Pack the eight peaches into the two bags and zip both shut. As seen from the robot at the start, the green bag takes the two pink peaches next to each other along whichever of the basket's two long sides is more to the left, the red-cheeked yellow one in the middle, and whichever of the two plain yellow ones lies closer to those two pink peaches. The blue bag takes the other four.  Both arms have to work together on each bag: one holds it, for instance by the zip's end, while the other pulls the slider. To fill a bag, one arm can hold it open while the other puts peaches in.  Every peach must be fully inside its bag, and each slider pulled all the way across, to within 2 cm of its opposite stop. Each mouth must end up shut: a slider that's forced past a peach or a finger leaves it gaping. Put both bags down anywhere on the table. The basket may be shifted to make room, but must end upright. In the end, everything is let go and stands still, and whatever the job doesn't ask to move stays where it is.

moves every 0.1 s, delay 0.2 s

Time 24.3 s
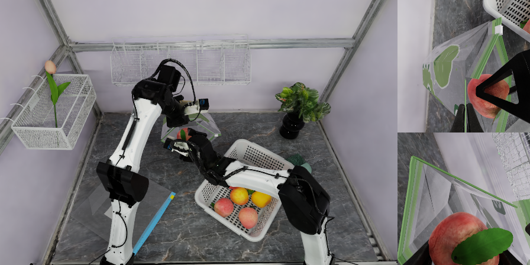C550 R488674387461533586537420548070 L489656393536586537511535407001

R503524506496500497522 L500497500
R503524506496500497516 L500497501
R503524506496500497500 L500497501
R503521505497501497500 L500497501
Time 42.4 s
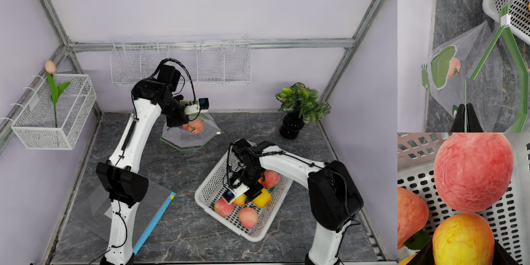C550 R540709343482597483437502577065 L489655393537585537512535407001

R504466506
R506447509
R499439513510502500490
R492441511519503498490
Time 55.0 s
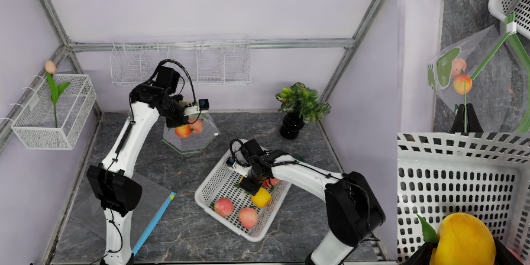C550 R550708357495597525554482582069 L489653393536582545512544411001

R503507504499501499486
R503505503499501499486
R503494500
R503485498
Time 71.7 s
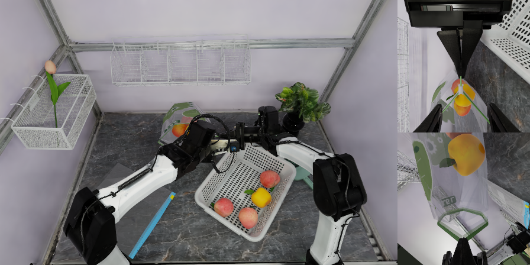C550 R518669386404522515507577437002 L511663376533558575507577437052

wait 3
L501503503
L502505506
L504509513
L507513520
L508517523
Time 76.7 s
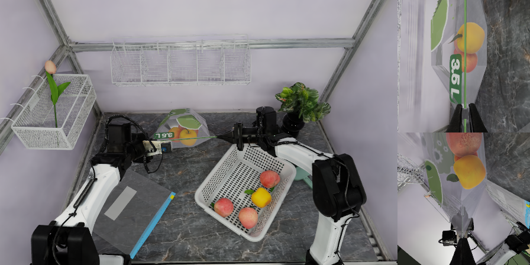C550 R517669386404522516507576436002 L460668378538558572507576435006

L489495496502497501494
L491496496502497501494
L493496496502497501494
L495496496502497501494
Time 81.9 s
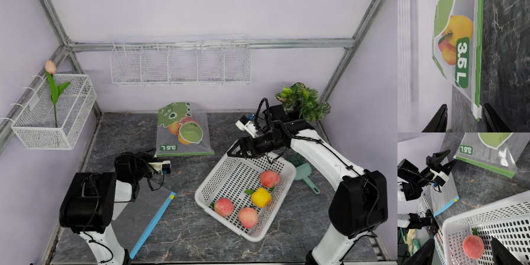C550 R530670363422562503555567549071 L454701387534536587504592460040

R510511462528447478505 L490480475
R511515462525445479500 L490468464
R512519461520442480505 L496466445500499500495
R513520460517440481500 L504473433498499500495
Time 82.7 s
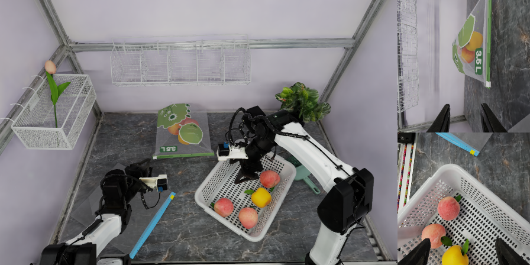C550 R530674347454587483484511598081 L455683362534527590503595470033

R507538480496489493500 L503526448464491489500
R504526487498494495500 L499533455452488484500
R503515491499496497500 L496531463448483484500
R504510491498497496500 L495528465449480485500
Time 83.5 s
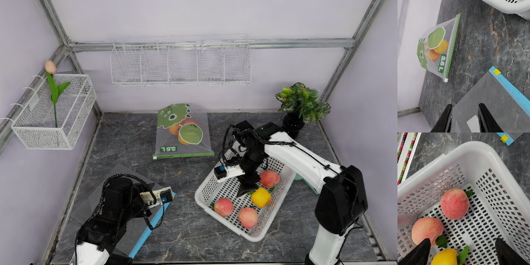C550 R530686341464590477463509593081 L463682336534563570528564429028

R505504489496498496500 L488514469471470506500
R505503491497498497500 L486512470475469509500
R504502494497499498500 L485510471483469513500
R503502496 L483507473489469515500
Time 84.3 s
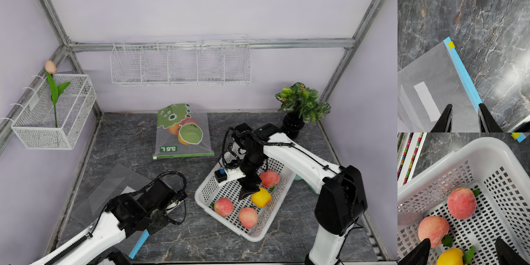C550 R532687338467591474461513591081 L466692320501592539554533422028

L480497484518475516500
L480495486523477515500
L481494488528482512500
L478495490532485510500
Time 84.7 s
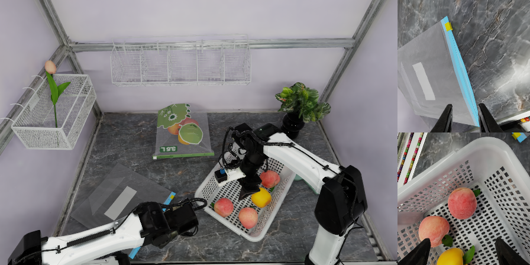C550 R532686338467591473461513591081 L467695313483589542560544433028

L476502497529488508500
L476506505525490506500
L478510512518492504500
L483513515513496502500
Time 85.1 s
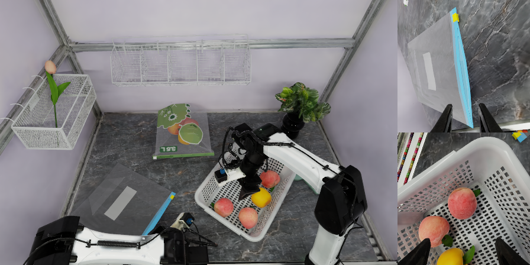C550 R532687338467591473461513591081 L466699306470574559561563452028

L489509515510498502500
L492504513508500503500
L493498511507501504500
L492494509506501505500
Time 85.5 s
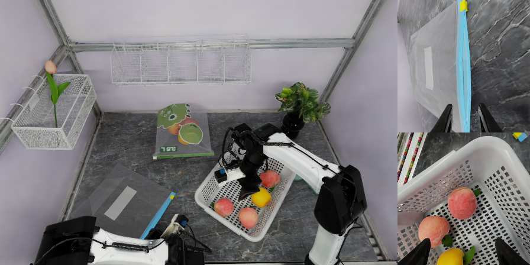C550 R532687338467591473461513591081 L463706308467570564565566462028

L489491508505501507500
L488490507504501508500
L487490507504501508500
L487490507504501508500
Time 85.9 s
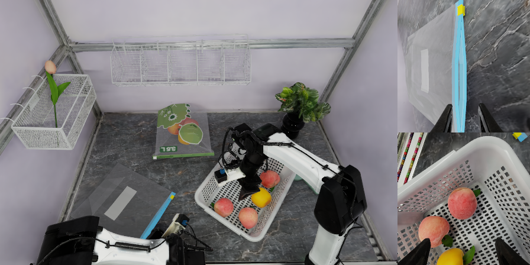C550 R532687338467591473461513591081 L464707309469570565567565463028

L488491505504501508500
L490492503502501507500
L492495501501501505500
L494497500500501503500
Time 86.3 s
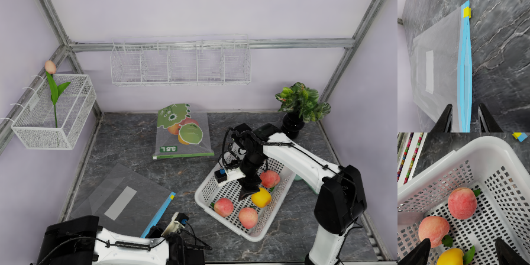C550 R532687338467591473461513591081 L463706310467566567564568465028

L497499500
hold
hold
hold
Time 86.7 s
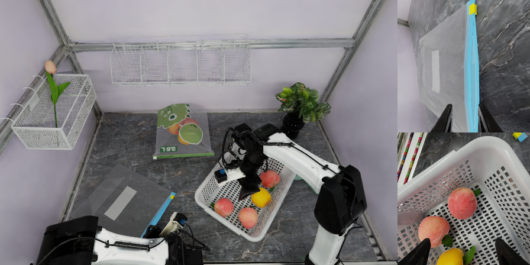C550 R532687338467591473461513591081 L461705311464564568561571465028

hold
R495502497504494497500 L500502502
R491505495507487494500 L500504504500499499500
R487513492510479490500 L498509509
R485519490513474487500 L499512514500499499500
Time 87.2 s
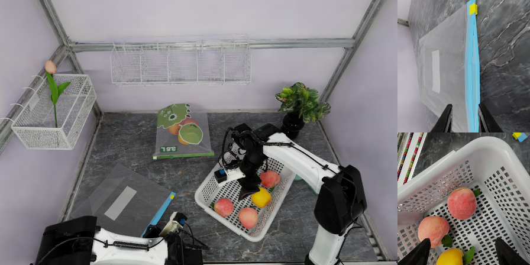C550 R531687338468591473460513591081 L460705311464565567561571465028

R490527492511481489500 L500514517
R495532496509489493500 L503514519501500497500
R500536499506496496500 L505513517502502497500
R500539499504498497500 L506512516502503497500
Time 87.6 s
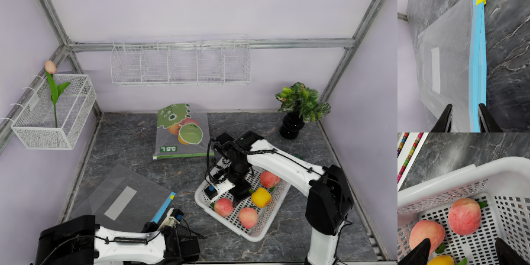C550 R525693333482595475441510580081 L457708314460565565561572466028

R497536500504499498500 L506511515502503496500
R494534499504499499500 L506510514502503496500
R495526499504500499500 L506509513502503496500
R497519500503501499500 L507507512502503496500
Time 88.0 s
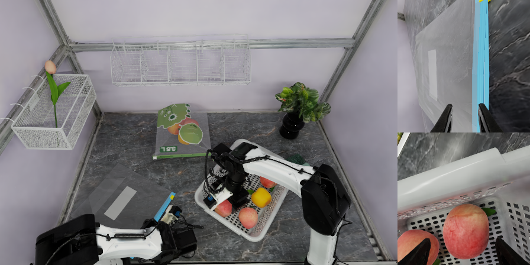C550 R525704332484596476439510579081 L455712318460565565561572466028

R498511502503501498500 L508505510502502496500
R500507501502501498500 L509503508502502496500
R502505499501501497500 L509502506502501496500
R503504498501501497500 L507502505502501497500
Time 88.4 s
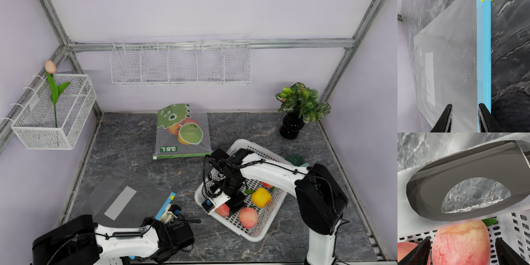C550 R523709332483596478439508579081 L454714320461565565561571465028

R504504498501501497468 L506501504502500497472
R504504498501501497468 L505501503502500497472
R504503498501501497482 L505501503502500498490
R503502498500500497488 L505501503502500498500
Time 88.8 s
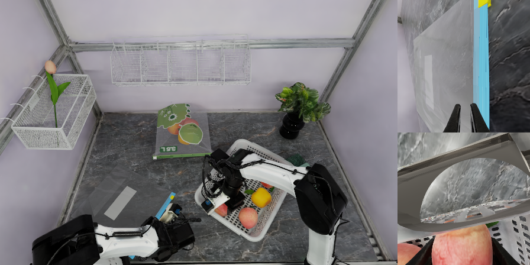C550 R523709332483596478439507579063 L455714321462565565561571465005

R503501498500500498488 L504501502
R503501499500500498488 L503501502
R504492500 L500495504496500498500
R505482501 L497490507491499498500
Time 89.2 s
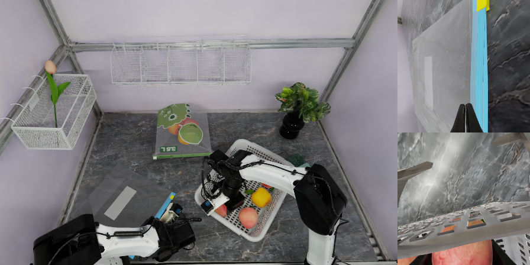C550 R523710332484596479439507579061 L456714322463565566562571466000

R507459504 L493477515481500496500
R507438507 L494467519472503493500
R502423510 L495460522469509490500
R502418507 L496462519468516487500
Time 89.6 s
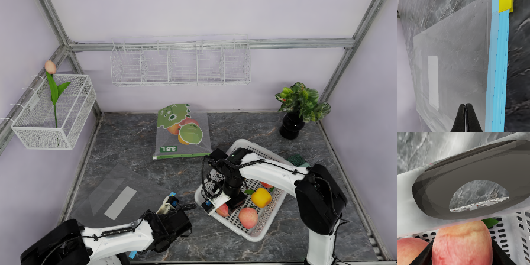C550 R524706332488597478440510579061 L452710326460570559566566465000

R489428499512499505490 L497466515472524485500
R475440493522498507490 L499466514477528482500
R455455486532500513490 L503463516486532480500
R435457488540502520490 L506459519494533478500
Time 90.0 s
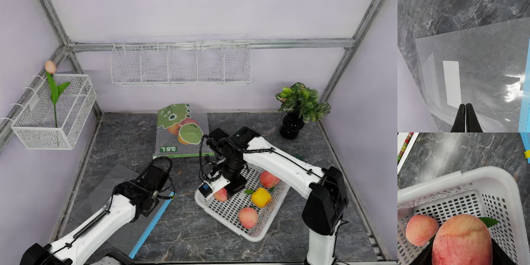C550 R521685335485598486440502580061 L446696336471586542573548451000

R425459497543508529490 L508457522503535481500
R419458506543512536490 L510456524510536483500
R414454512539516545490 L513453522511533486500
R410447513535517553490 L514449520512529487500
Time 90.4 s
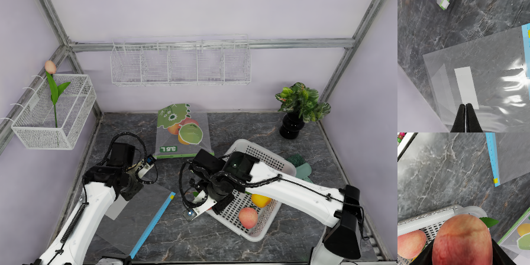C550 R505678325474595517436470571061 L440683343492591541568535435000

R408438512529517560490 L517446514507522488500
R407429510525517566490 L517447507502515489500
R415426508518515565490 L518453500497511489500
R423432507512513562490 L516460496495508490500
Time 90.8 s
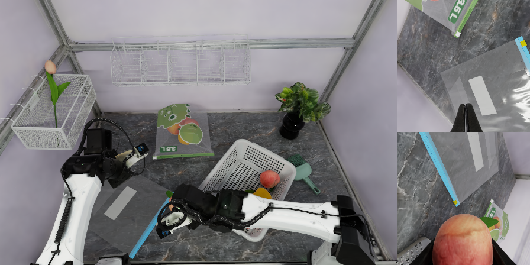C550 R482676322447571546460431560060 L439669350508587549557537426000

R444442507508510550490 L514473492495506491500
R461447507505508541490 L514482491496505491500
R479450507504506531490 L513490492497505492500
R488455506503504524490 L512492495499504493500
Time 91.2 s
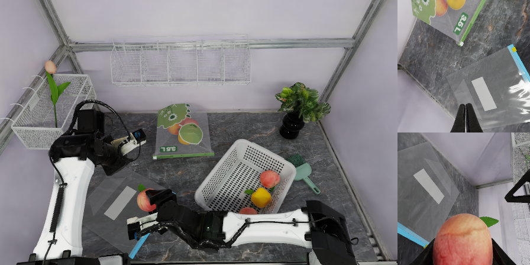C550 R462669321429540558496416554060 L440657352513587547555533423000

R492462504502503518490 L511493499501504493500
R493469503502502515490 L511492500502504494500
R494473502502501513490 L511491501502504494500
R494474502502500512490 L511491501502504494500
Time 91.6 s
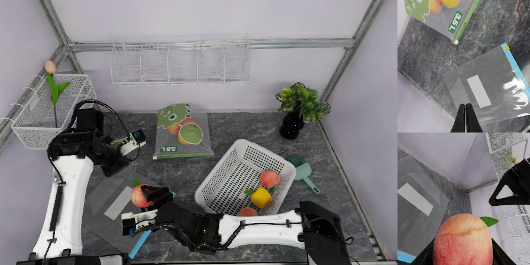C550 R458664322426527562512415552060 L440657349514589543555529421000

R495477502501500510490 L510492502503503495500
R496482502501500508490 L507495501502503496500
R497486501501500506490 L505498501501502497500
R498489501501500504490 L503498501
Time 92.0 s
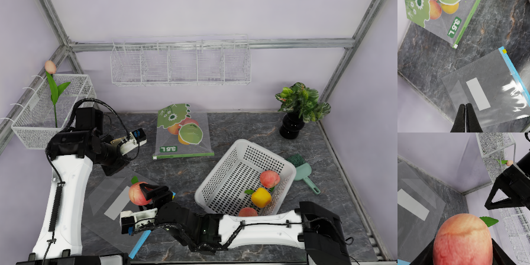C550 R457660323425521563518416551060 L442655349518588543554528421000

R498492501
R499496501
hold
hold
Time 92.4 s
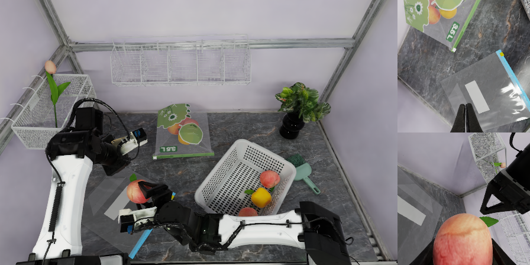C550 R457657323424517563522416550060 L443655350521587544553527420000

R500503501
R500503500
R500502500
R501502501
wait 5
R507500494
R514499488
R537497489500501499490
R558493490500503500490
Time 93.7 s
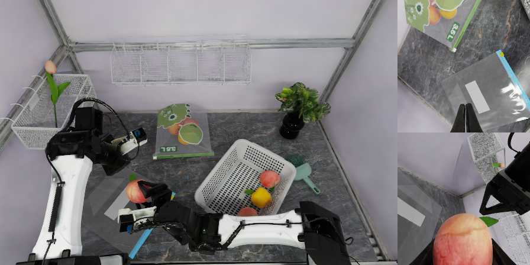C550 R457657323424518563522416550060 L443655350521587544553527420000

R574485499500505503490 L501503496496497502514
R579479508501506505490 L503505491493494503506
R580485514500507505490 L509512480486487508506
R581491518500507504490 L515519469480481512500
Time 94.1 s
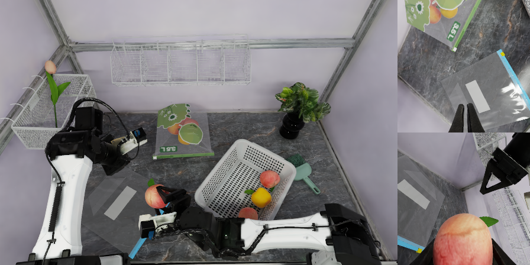C550 R473659320426521563519416550060 L443655350520588544554527420005

R579496518500507502490 L516523461482477518507
R576499515500505501490 L510525459487472523505
R565501511500504500490 L504525457498471526508
R555505507 L500524457507471527506
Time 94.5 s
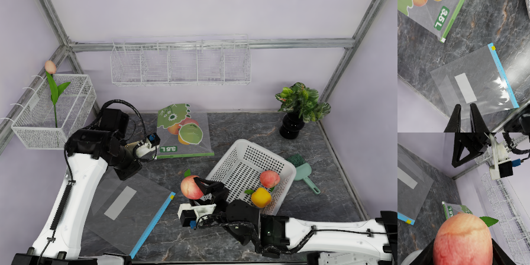C550 R499654326431517570528417548060 L451659343506594533559523423010

R537509503499500497490 L497519460521474525508
R525512500499499496490 L496515466531477522506
R512512498499498496490 L495517472540482515508
R506512497499498496490 L496518479547486509506
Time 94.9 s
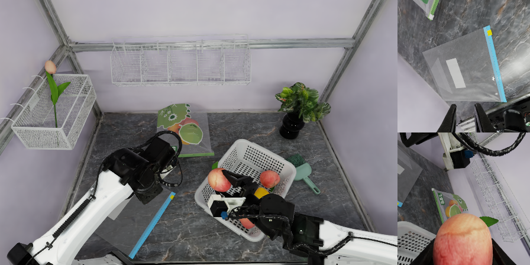C550 R516652330434515574533417546060 L458668329478591535562541433021

R504509497499499497490 L495523486538488504500
R504507498 L498525491528489499500
R504506498 L499531495518490497500
R503505498 L500539493512493498500
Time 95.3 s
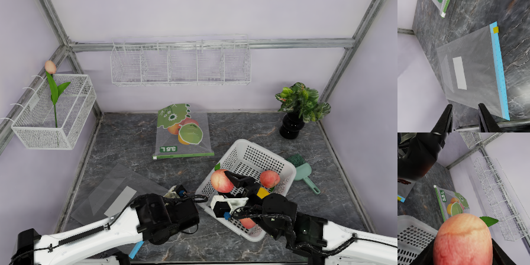C550 R518654330434517573530417547060 L461678319466573560558566452028

R503504498 L502545492509496499500
R502502499 L503547492508497499500
L503542493507498499500
L503537494506498498500
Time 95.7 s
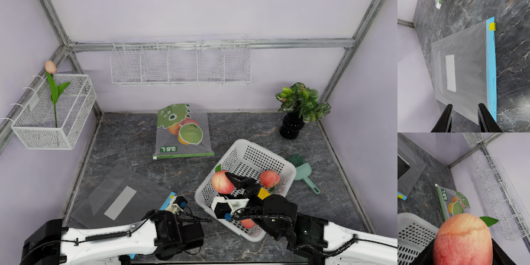C550 R518655329434518573529417547060 L461691316463568563561569461028

L502525496506499498500
L500518497505499498500
L497509498504500500500
L494504499503500501500
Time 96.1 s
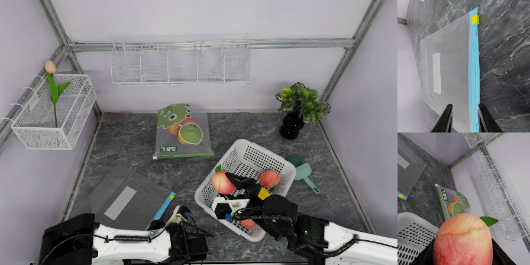C550 R518655329434518573529417547060 L464703314463567564563569464028

L492500499502500503500
L490500499502501504500
L489499498502501505500
L489499499502501505500
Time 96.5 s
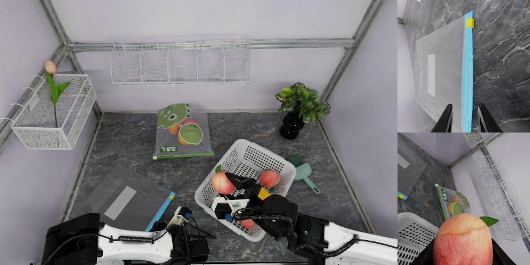C550 R518655329434518573529417547060 L465705314465567565566567466028

L490498499502501505500
L492497500502501504500
L495497501502501503500
L497497501
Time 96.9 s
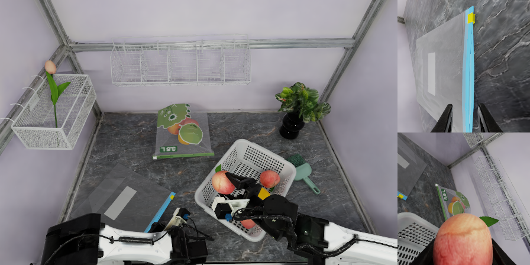C550 R519655329434518573529417547060 L464705313464567565564569466028

L499498501
hold
hold
hold
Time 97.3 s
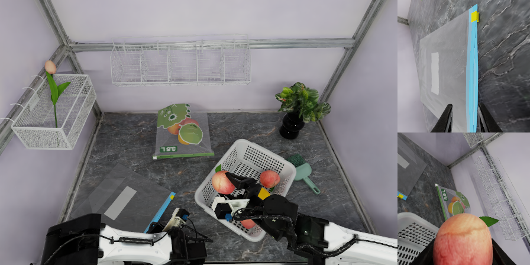C550 R519655329434518573529417547060 L463705313463565566563570467028

hold
L499502501
L498504502
L496508506
L497511509
L497514511
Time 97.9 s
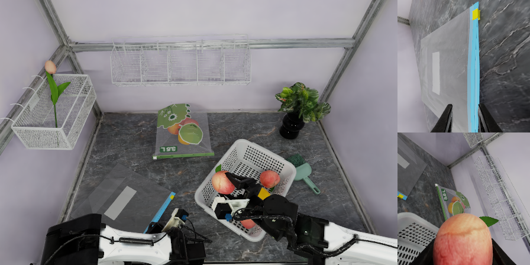C550 R519655329434518573529417547060 L461705313462564567561571466028

L499515512
L501513511
L503512511500502497500
L505508510500502497500
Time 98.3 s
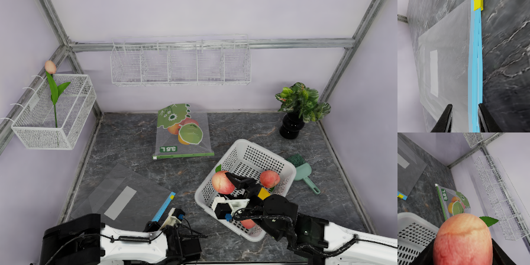C550 R519655329434518573529417547060 L458709315461564566561572466028

L505506508501502497500
L506503506501501497500
L506502505501501497500
L505501504
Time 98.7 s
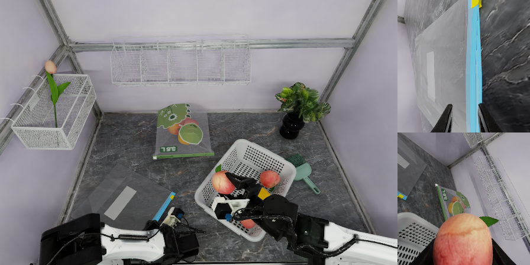C550 R519655329434518573529417547060 L457712317462564566561572465028

L504501504
L503500504
L503500503
L502500502
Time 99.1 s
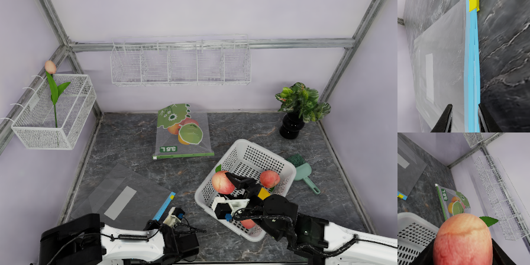C550 R519655329434518573529417547060 L458712318463564567561571465028

hold
hold
hold
hold
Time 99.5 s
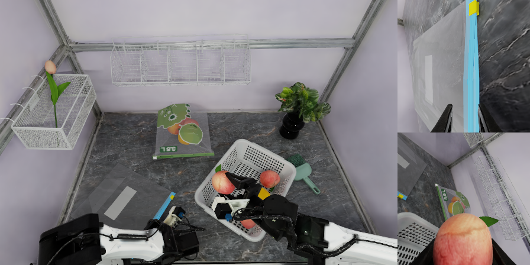C550 R519655329434518573529417547060 L459712318464565567562570465028

L500501501
L501502502
L501503504500501500500
L501504506
L500505507
L500505507
